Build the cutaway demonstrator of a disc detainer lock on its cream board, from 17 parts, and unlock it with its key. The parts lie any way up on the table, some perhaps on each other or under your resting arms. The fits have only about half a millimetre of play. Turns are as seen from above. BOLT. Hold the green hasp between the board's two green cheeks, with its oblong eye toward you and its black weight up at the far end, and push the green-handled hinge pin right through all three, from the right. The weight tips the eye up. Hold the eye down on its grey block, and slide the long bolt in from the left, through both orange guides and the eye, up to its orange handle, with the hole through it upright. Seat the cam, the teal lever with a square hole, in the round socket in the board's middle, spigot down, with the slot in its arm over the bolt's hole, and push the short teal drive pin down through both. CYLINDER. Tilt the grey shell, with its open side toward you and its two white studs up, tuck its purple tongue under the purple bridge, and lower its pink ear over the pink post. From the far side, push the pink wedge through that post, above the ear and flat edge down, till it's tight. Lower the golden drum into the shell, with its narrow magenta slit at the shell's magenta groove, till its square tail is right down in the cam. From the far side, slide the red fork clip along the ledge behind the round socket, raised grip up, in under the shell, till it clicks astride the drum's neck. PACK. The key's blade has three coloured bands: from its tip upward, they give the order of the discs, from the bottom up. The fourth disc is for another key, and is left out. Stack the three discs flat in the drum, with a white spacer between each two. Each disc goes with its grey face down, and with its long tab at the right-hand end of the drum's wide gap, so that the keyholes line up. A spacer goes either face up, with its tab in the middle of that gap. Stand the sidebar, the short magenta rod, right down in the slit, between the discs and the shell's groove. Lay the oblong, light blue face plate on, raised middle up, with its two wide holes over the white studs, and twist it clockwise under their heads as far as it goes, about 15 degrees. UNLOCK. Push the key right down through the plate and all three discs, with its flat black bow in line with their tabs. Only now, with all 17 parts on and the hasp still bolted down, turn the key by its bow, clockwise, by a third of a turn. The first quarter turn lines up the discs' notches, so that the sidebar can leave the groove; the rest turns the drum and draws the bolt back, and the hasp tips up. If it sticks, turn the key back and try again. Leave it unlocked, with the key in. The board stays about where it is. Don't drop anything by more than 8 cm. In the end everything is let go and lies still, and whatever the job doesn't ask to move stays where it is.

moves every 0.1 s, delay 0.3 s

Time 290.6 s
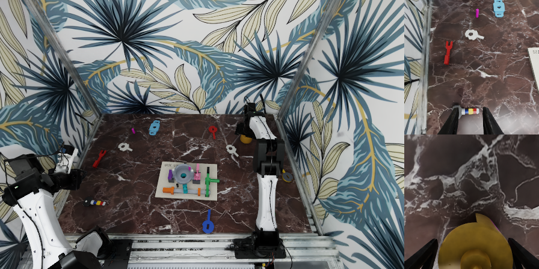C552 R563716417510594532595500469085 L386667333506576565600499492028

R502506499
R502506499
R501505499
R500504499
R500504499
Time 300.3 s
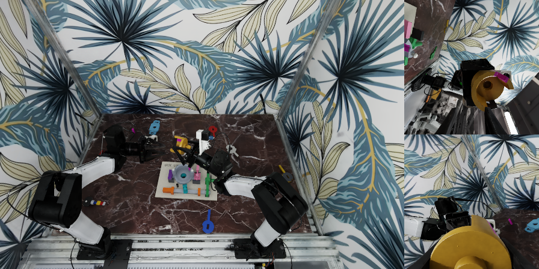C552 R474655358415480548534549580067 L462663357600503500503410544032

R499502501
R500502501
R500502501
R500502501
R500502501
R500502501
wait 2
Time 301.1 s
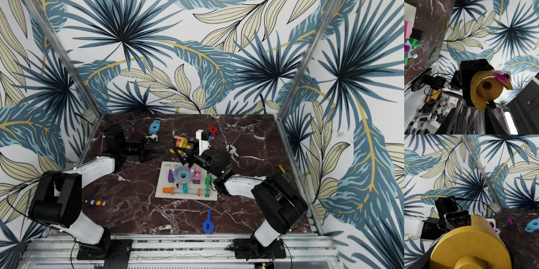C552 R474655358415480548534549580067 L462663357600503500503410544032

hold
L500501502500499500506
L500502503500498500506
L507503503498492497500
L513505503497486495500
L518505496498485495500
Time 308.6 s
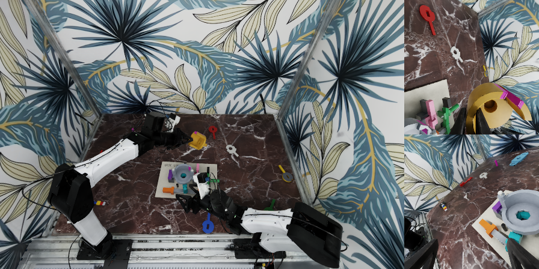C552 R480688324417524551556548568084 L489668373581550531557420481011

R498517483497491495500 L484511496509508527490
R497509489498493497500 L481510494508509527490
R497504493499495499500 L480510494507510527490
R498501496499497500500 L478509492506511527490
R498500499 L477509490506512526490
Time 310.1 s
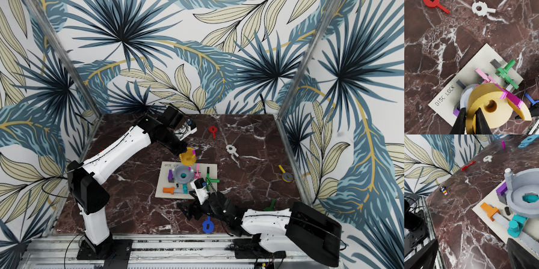C552 R481695318415533542553545572084 L481673362538590521564491424011

R500497501 L480520494499503513490
R500497501 L481520494498501511490
R499497501 L485516497499499508490
R499497501 L489511500500498506490
R499498500 L491507502501496504490
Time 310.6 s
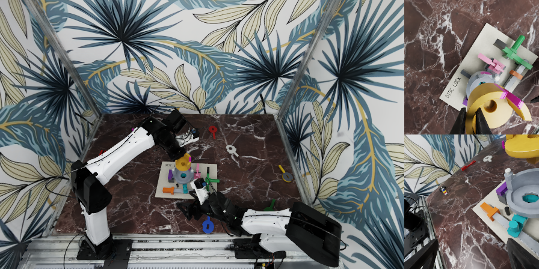C552 R481695318415533542553545572084 L478678359526595519551503414011

R499498501 L491506502501496504490
R499498501 L491508501500496504490
R500498501 L491508501500495504490
L491506501500495503490
L490504501500495503490
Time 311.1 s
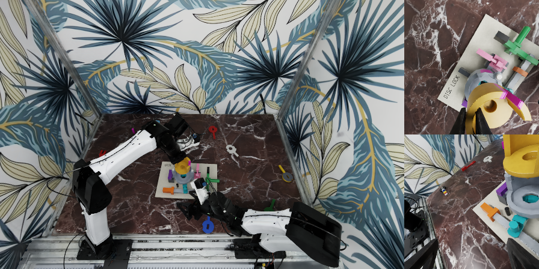C552 R481695318415533542553545572084 L478682358524595518549504413011

L489501501500495503490
L489499501500495503490
L488498501499495503490
L488498500499495504490
L488498500499495503490
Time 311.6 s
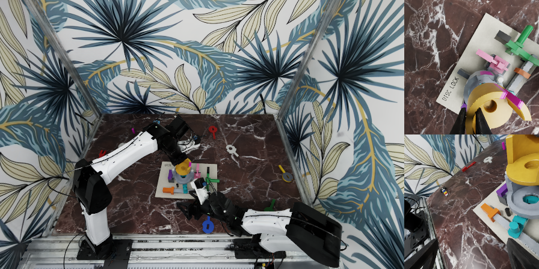C552 R481695318415532542553545572084 L478685358524595518549504413011

L490498500499496503490
L493497500499497501490
L496497500
L498496501
L499496502
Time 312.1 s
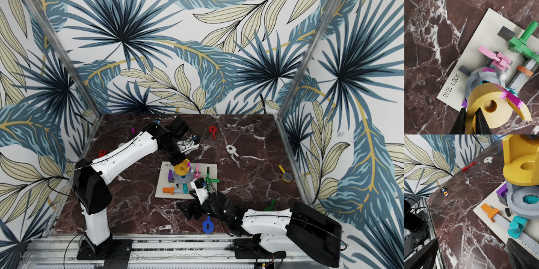C552 R481694318415532542553545572084 L477685358521596518550505414011

L501496502
L501496502
L502496501
L501497501
L501497500
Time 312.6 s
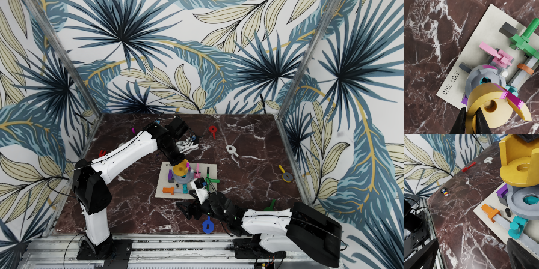C552 R481694318415532542553545572084 L475685358520596517552505414011

L501498500
hold
hold
hold
hold
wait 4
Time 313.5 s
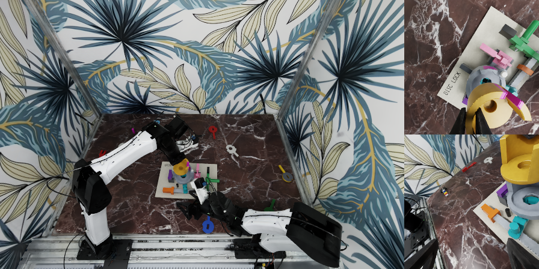C552 R480694318415532542553545572084 L476684358520596518552505415011

L501500500501496500490
L500500500502491500490
L500501500502488500490
L498503501502487501490
L497508498501487502490
L497512497500487502490
L497512496500487503490
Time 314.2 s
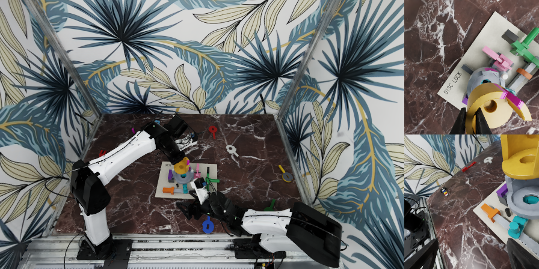C552 R481694318415532542553545572084 L476683359521595521558505419011

L498511497501487503490
L498509498502487503490
L497510498502487503490
L497511498501489503490
L497513497501490503490
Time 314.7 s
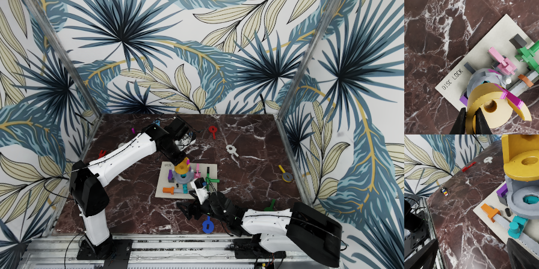C552 R481694318415532542553545572084 L475684358517595524569505428011

L497512497501490503490
L497512497501489504490
L498509498501491503490
L498508498501494503490
L497509499501497504490
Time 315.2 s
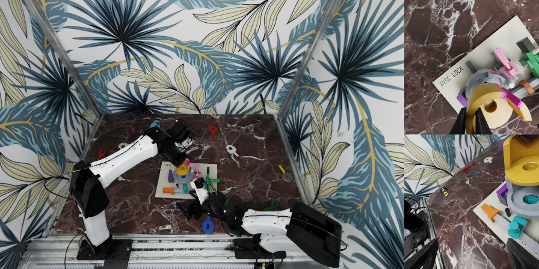C552 R481694318415532542553545572084 L475686358514595526578506437011

L497509498501498504490
L498508498501499504490
L498509498500499504490
L498507498500500503490
L498506499
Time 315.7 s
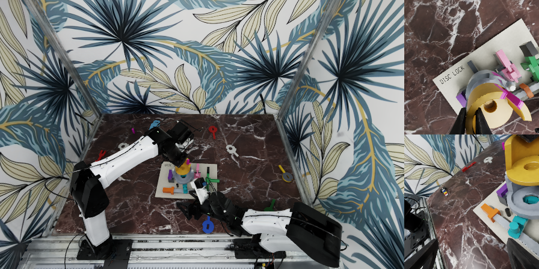C552 R481694318415532542553545572084 L475686358512595528581507442011

L498505500
L500502500
hold
hold
hold
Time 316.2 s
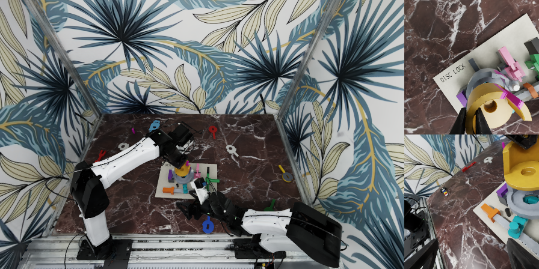C552 R481694318415532542553545572084 L474687357509595528581509442011

L501502500
L501503500500499501490
L501506500
L501509501
L500509501
L499508501
L502508500498500499490
L505509499498500497490
L504509498498500497490
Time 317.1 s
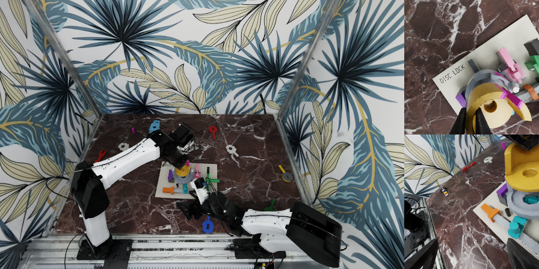C552 R481694318415532542553545572084 L474688357509595529581510443011

L502507499498500499490
L501503501
L501502501
L501502500
L502502500
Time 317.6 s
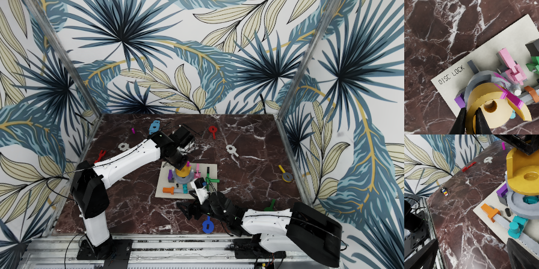C552 R481694318415532542553545572084 L475690358509595529582510443011

L502502500
L502502500
L501502501
L501502501
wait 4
L501498500
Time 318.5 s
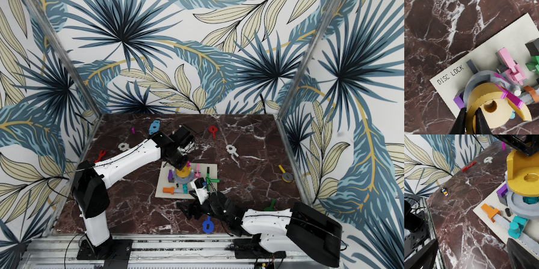C552 R481694318415532542553545572084 L475690357509595529581509443011

L502498500
L502498500
L501499500
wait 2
L499499502501500500490
L497499504
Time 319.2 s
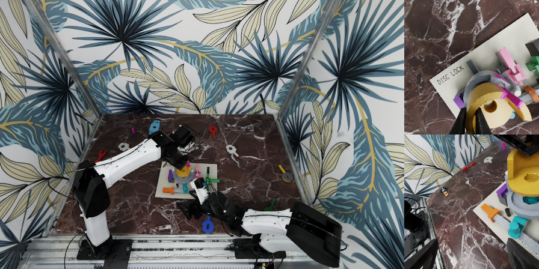C552 R481694318415532542553545572084 L475690357510596528582509443011

L498500505502500498490
L500501505503500496490
L500503505503500495490
L500504504504500494490
L500500504505500492490
L500496504506500491490
L500494505506501491490
L500495505506501492490
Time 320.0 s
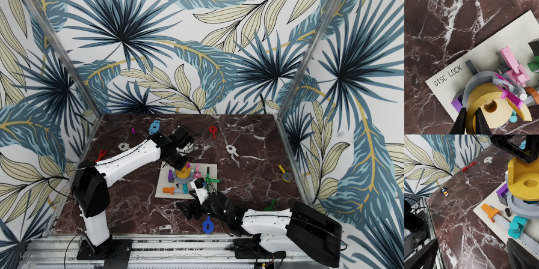C552 R481694318415532542553545572084 L474694358512596526582505443011

L499497505507500491490
L498498506507500491490
L498500506506500493490
L499499506505500496490
L499500505505500497490
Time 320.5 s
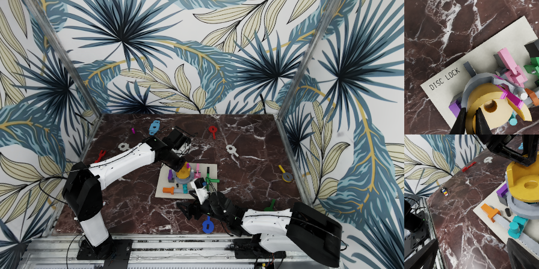C552 R481694318415532542553545572084 L474695358521594528582499443011

L499501505505499498490
L498502505505499499490
L498502505504499499490
L497503504504499499490
L497505504504499500490
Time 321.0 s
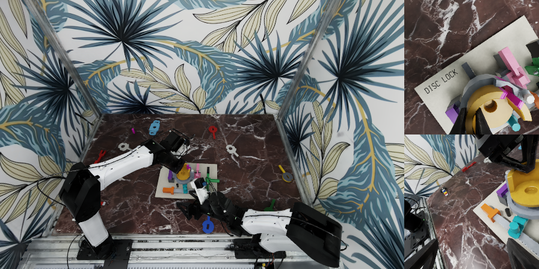C552 R481694318415532542553545572084 L474698357524593528582497442011

L497507504504499500490
L497507503503499500490
L497508503
L496509503
L496512502502499501490
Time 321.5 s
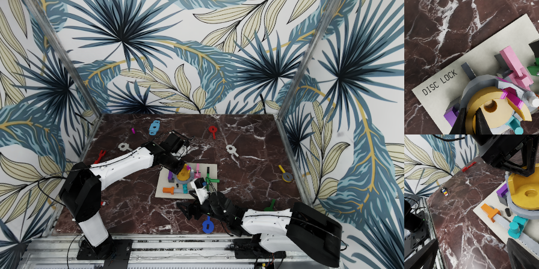C552 R481694318415532542553545572084 L474700357524593529582497442011

L496515502
L500500500500500500490
hold
hold
hold
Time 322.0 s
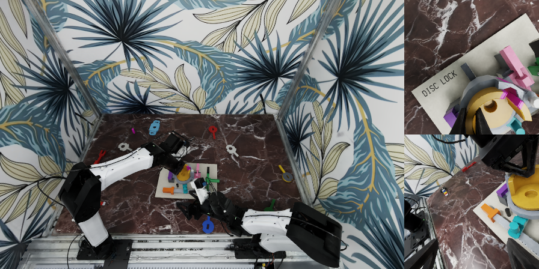C552 R481694318415532542553545572084 L474700358525592530581497441011

L499500501
L498500502501499501490
L498503502
L498506501502498502490
L498509501503498502490
L498511501503498502490
L498511500502498501490
L499511499
L499511499
L499511500
L499511500
L499511500
L499511500
L499511500
L499511500
L499511500
L500509501
L500506502502498500490
L501503503503498500490
L502502503503498500490
L501499503503498500490
L501496503503498500490
L501493503503498500490
L501490503503498500490
L501490503503498500490
L501491503503498500490
L501492503503498500490
L501496503503499500490
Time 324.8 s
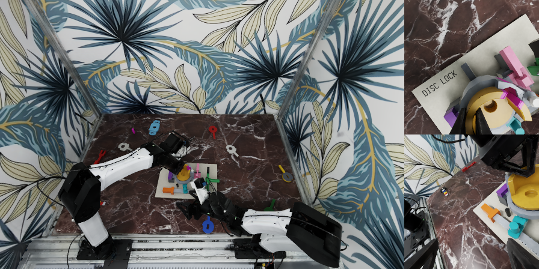C552 R481694318415532542553545572084 L474700358525592530581497442011

L501499502503499500490
L500502502
L500505502502499501490
L500508501
L499511501
L499514501
L499515500501499502490
L499516500
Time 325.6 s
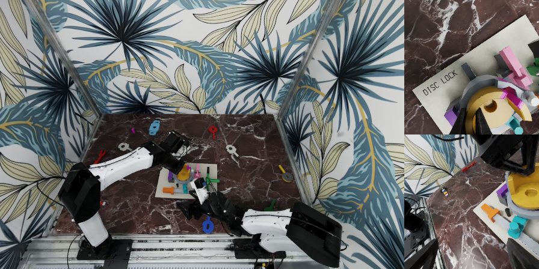C552 R481694318415532542553545572084 L474700357525592530581497442011

L498519500
L498522499
L498519500
L499515500501499502490
L499513500502498501490
L499513500
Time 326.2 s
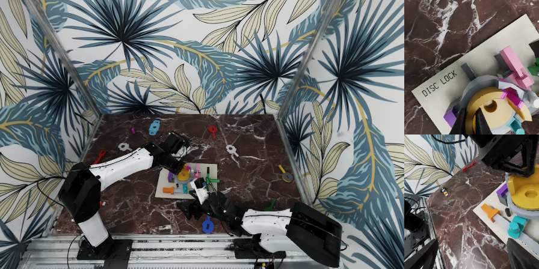C552 R481694318415532542553545572084 L474700357525592530581497442011

L499513500
L499513500
L499513500
L499513500
L499513500
L499514500
L499513500
L498511501
L498508503502498501490
L498505504503498500490
L498503505503497500490
L498500506503497499490
L498498507504497499490
L498496507504497499490
L499493506504497499490
L499490506503497499490
L498487506503497499490
L498484506503497499490
L498486506504498499490
L498488506504498499490
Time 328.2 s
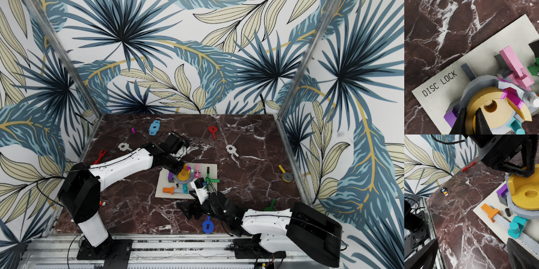C552 R481694318415532542553545572084 L474700357525592530581497442011

L498489506504498499490
L498492506504498499490
L498495505504498499490
L498498505503498499490
L497501505503498500490
L497504505503498500490
L497507504503498500490
L496510504502498500490
L496512504502498500490
L496512503
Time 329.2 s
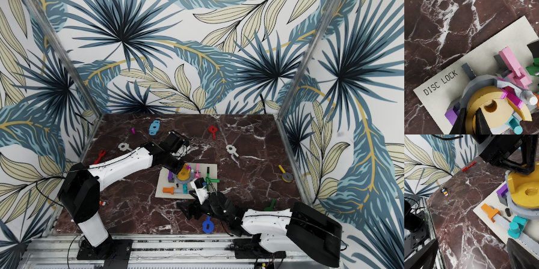C552 R481694318415532542553545572084 L474699357525592530581497442011

L496514503
L496517503501498502490
L496519503501498502490
L498517501
L500516500501499501490
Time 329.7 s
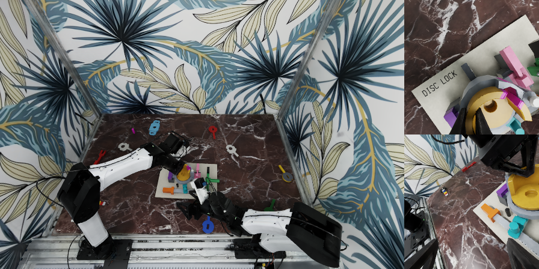C552 R481694318415532542553545572084 L474700357526592530581497442011

L499516500
L498516501
L498516501
L498516501
L498516501
L498516501
L498516501
L498516501
L498513502
L499510503502498501490
L499507503503498500490
L500505504503498500490
L500502505503498499490
L501499505504498499490
L501499505504498499490
L501496505504498499490
L501493505504498499490
L501490505504498499490
L501487505504498499490
L500484505504498499490
L500482504504498499490
L500484504504498499490
L500486504504498499490
L500490504504499499490
L500494504504499499490
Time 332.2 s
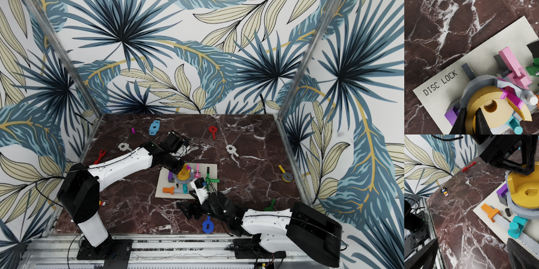C552 R481694318415532542553545572084 L474699357525592530581496442011

L500497504504499499490
L500500503504499499490
L499503503503499500490
L499505503503499500490
L499508503503499500490
L499510502503499500490
L499512502
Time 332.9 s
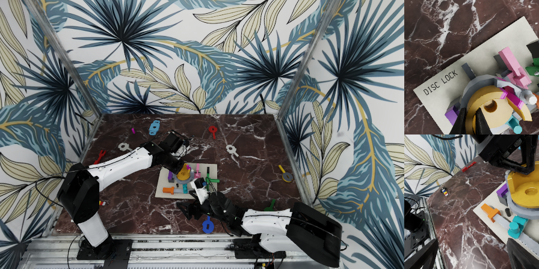C552 R481694318415532542553545572084 L474699357525592530582496442011

L498512502502499501490
L498514502
L498517501
L498518501
L498518501
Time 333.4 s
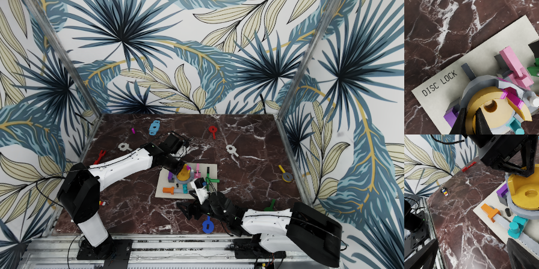C552 R481694318415532542553545572084 L474700357526592530581496442011

L498518501
L498518501
L498518501
L498518501
L498518501
L498518501
L498518501
L499515502
L499511503502498501490
L500507504502498500490
L501503505503498499490
L501501506503498499490
L501497505503498499490
L502493505503498499490
L502489504503498499490
L502485504503498499490
L502483503503498499490
L502485503504499499490
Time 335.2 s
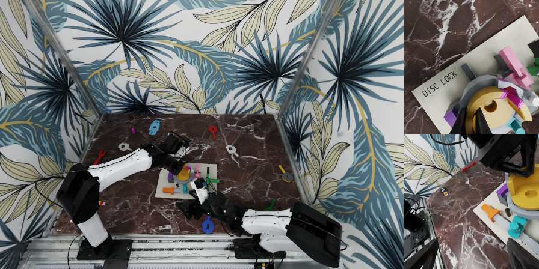C552 R481694318415532542553545572084 L474700357526592531581497442011

L502488503504499499490
L502489503504499499490
L502493503504499499490
L501497503503499500490
L501501503503499500490
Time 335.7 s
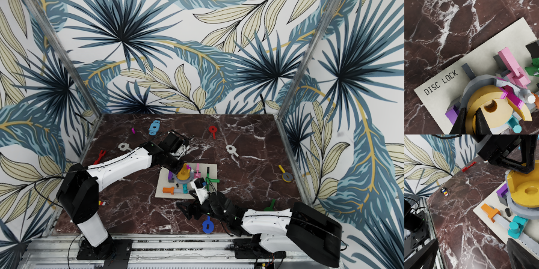C552 R481694318415532542553545572084 L474698357526592530581496442011

L501505502503499500490
L501509502
L500513502
L500514501502499501490
L500514501
L500514501
L499517501
L499520500501499502490
L499521500
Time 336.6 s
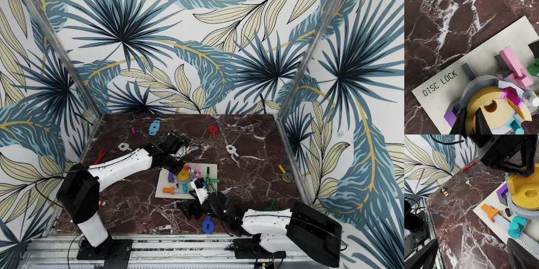C552 R481694318415532542553545572084 L474700357526592531582496442011

L499521500
L499520500
L499521500
L499521500
L499520500
L499521500
L499520500
L499521500
L499508502501499500490
L499495504502500499490
L499491504
L500487503
L500483502
L500480502
L500479502
L500477502
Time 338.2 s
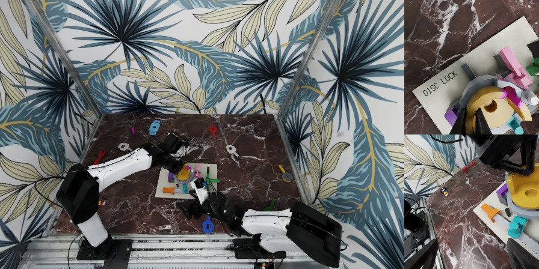C552 R481694318415532542553545572084 L474699357526592531581496442011

L499477502502500498490
L499476501503500497490
L499475501503500497490
L498474501503500497490
L498471501503500497490
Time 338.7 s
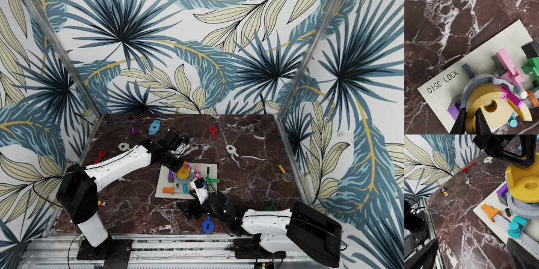C552 R481694318415532542553545572084 L474695358526592529581496442011

L498470501504500497490
L497477498502499504490
L495484495500499511490
L492488494499498515490
L491496492497498518490
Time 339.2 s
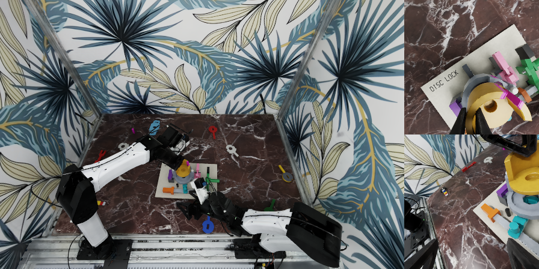C552 R481694318415532542553545572084 L474690358527592529581495441011

L490503492496498518490
L491504495497498517490
L490504496499498513490
L489504495500498510490
L488506495500498508490
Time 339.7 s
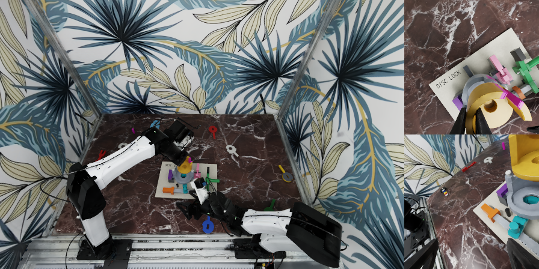C552 R481694318415532542553545572084 L477683358519594528581502441011

L490508497501499507490
L491511497501499506490
L491514497501499506490
L492514497501499506490
L493510498501499505490
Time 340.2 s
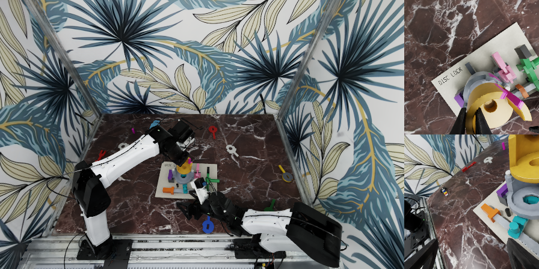C552 R481694318415532542553545572084 L476684358513595527581505442011

L494506499502499504490
L493506499501499505490
L493507498501499505490
L492506498501499505490
L493506498501499504490
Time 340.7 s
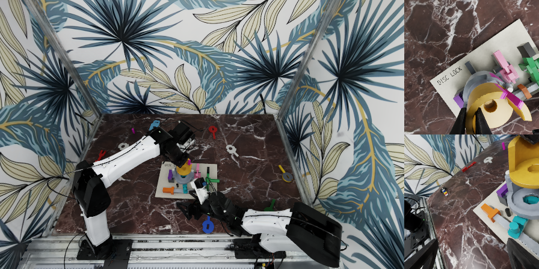C552 R481694318415532542553545572084 L476686358513596527581506442011

L495503499501500503490
L498499500
L499498500
L500498500
L500498500
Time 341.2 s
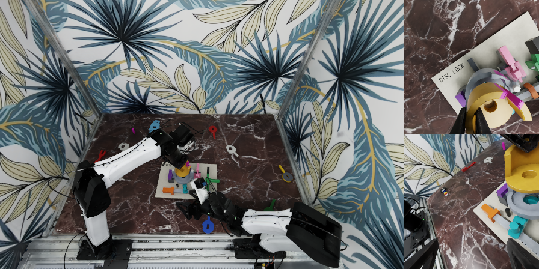C552 R481694318415532542553545572084 L474689357508596527581509442011

L500497500
L500498500
L500498500
L500498500
L500498500
L500498499
L500498499
L500498499
L500498499
L500498500
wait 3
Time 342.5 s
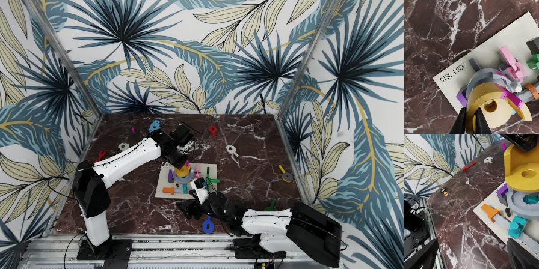C552 R481694318415532542553545572084 L474688357508596528581510442011

hold
L500502500
L500504500499499501490
L501504500
L501504500
L501507500
L501510500
L501511500
L501509500
L502506501
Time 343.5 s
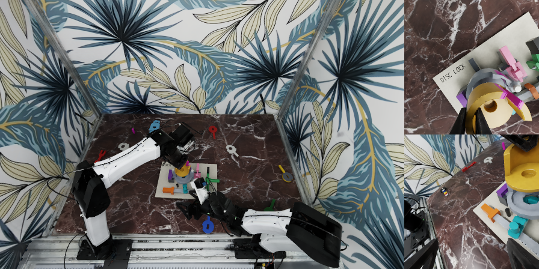C552 R481694318415532542553545572084 L474688357508596528581510442011

L504502500500500499490
L507499499500500496490
L506501500500500497490
L504503500500500499490
L503502500
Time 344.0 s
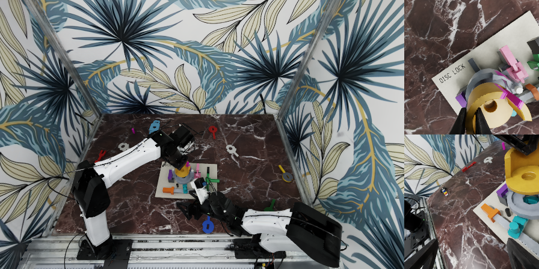C552 R481694318415532542553545572084 L474690357508596528581510442011

L502503500
L502503499
L502503499
L502503499
L502502499
L502502499
L502502499
L502502499
L501502500
L500502500
hold
L500502500
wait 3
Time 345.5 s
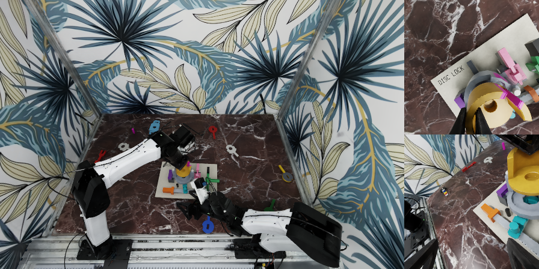C552 R481694318415532542553545572084 L475690358509595529581509442011

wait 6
L498499501
L497497503
L496497503501500500490
L498498504501500498490
L499500505502500495490
L500501505502500494490
L501499504503500492490
L502492505504501491490
L502491505504501490490
L501492505504501490490
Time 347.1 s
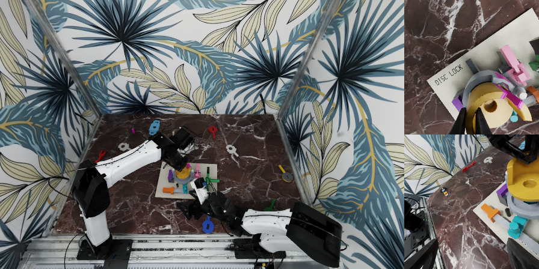C552 R481694318415532542553545572084 L474693357510596528582508443011

L501493505504501490490
L500494505505501490490
L500495506505501490490
L500498506504501492490
L500496506504502494490
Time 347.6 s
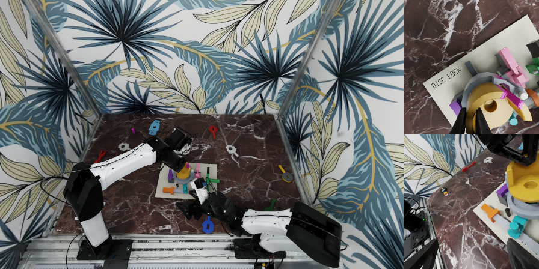C552 R481694318415532542553545572084 L474694357518594530583502444011

L501494506504502496490
L500493506504502496490
L500493506504501497490
L500495505503501497490
L499496505503501498490
